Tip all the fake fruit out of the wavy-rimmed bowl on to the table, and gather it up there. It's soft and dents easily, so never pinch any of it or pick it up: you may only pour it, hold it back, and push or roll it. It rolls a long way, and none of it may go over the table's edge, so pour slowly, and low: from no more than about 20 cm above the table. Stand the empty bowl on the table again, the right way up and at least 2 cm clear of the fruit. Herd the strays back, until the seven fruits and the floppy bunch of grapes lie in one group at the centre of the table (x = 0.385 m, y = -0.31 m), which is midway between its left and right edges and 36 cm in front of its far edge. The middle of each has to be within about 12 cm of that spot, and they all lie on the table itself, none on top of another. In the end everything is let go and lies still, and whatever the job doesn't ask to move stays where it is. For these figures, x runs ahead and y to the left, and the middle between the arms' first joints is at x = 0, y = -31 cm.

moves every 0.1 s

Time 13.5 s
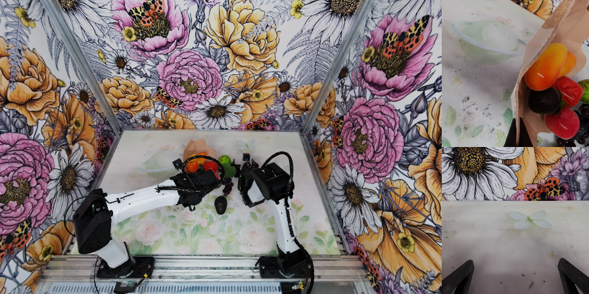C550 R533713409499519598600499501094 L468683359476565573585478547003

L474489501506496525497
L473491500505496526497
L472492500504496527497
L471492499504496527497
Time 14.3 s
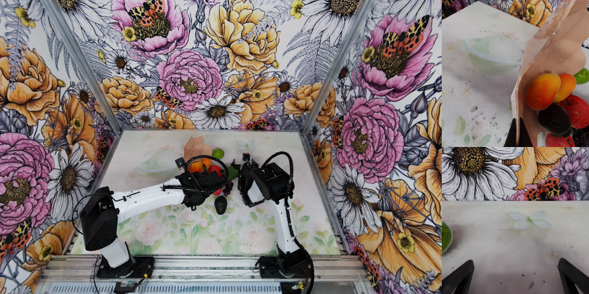C550 R533713409499519598600499501094 L466680359467558574587488548003

L468491499504497526497
L466492500504497527497
L465492500504498528497
L464493499503498529497
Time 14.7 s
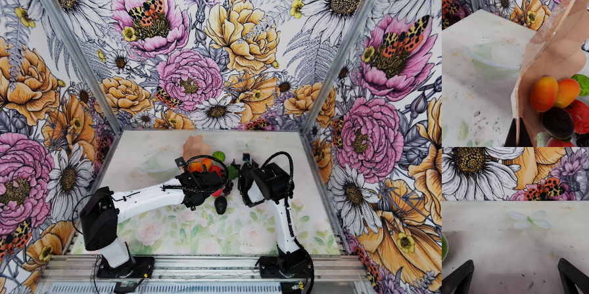C550 R533713409499519598600499501094 L465679360464555576587491548003

L463494498503498529497
L463494499503498529497
L461494499502497529497
L461492500503497528497
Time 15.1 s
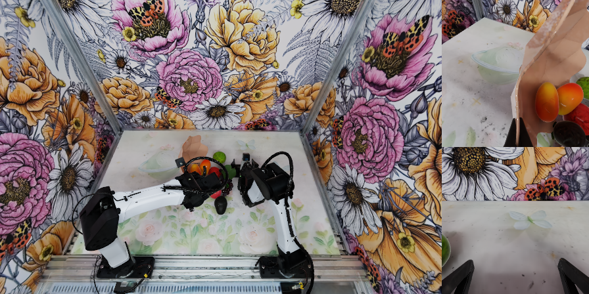C550 R533713409499519598600499501094 L462679360461551576588497547003

L459492500503497527497
L458493499503498527497
L458491499503498526497
L459488500503498524497
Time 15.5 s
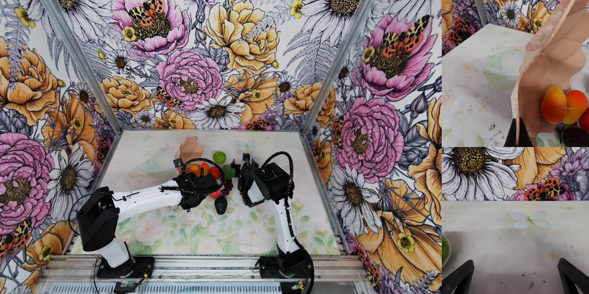C550 R533713409499519598600499501094 L458680361457548577588503547003

L463487499504497523497
L466489498503497522497
L471491497502497521497
L472492496501497521497
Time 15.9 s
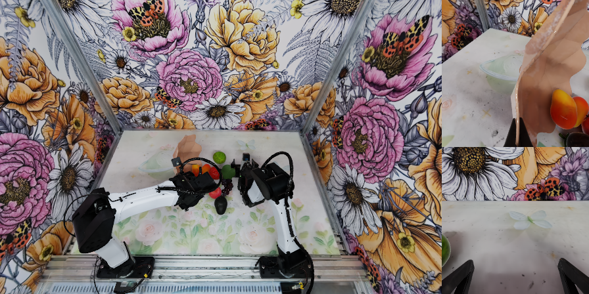C550 R533713409499519598600499501094 L456679362457546578588504547003

L472492495501497520497
L472492495501497520497
L472492495501496520497
L474491495501496518497
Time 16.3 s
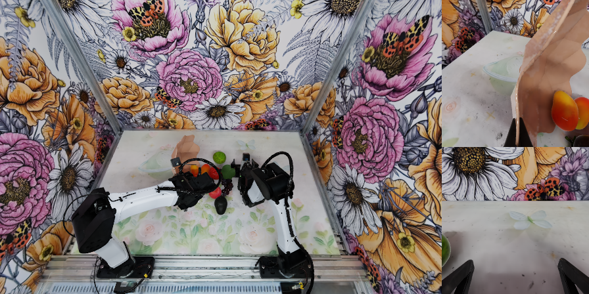C550 R533713409499519598600499501094 L454679362454544577588509547003

L479491496502497516497
L484493496501498513497
L489494497501499510497
L493495498500499507497
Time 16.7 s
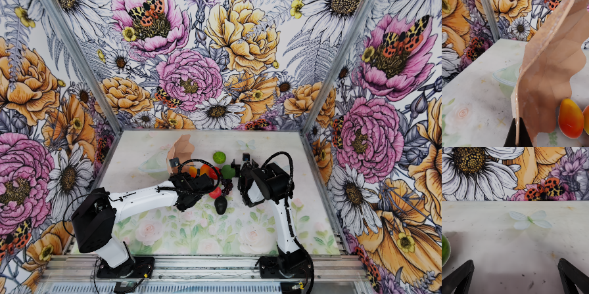C550 R533713409499519598600499501094 L450677361449538577586516549003

L496497499500500504497
hold
hold
hold
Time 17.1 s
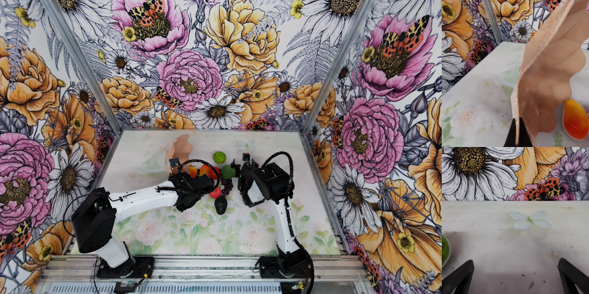C550 R533713409499519598600499501094 L449676361447536577585519549003

hold
R502500500 L495502501500500497497
R504499500 L490504501499500494497
R510498500 L476506504498500487497
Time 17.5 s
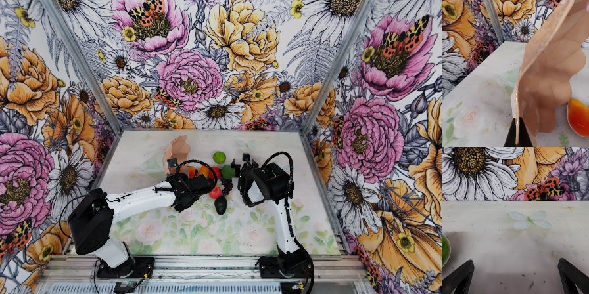C550 R533713409499519598600499501094 L445677360446537576584520550003

R516496500 L467508507497501479497
R518487496 L458512511496502470497
R522479492 L457515515495505465497
R516461487 L461517520495508462497
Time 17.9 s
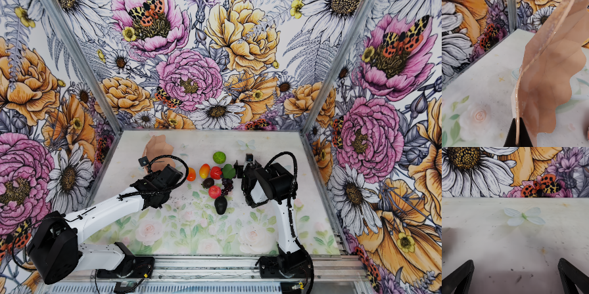C550 R538712407499522598600499501094 L422680360448550569581503559003

R509447484502499500500 L466517523496511460497
R504446480500494499500 L478517524499512459497
R502454476496490498500 L488516524503512458497
R499474472490483494488 L504516522507509457497
